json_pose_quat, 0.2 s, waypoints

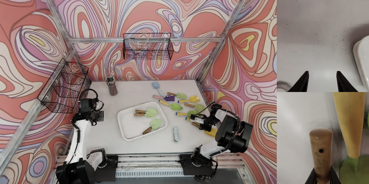R 217 -411 25, 4 9 -100, 86 -51 -1, 22. L 257 340 163, 48 2 -88, 4 -100 0, 50. Camera -122 64 892, 63 0 -78, -1 -100 -1
{"right": {"position": [0.217, -0.411, 0.025], "rotation": [0.029, -0.868, -0.495, -0.040], "gripper": 0.022}, "left": {"position": [0.257, 0.340, 0.163], "rotation": [0.003, -0.968, -0.019, -0.249], "gripper": 0.050}}

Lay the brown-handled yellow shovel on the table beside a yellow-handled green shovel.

{"right": {"position": [0.216, -0.411, 0.028], "rotation": [0.027, -0.868, -0.495, -0.037], "gripper": 0.037}, "left": {"rotation": [0.003, -0.968, -0.018, -0.250]}}
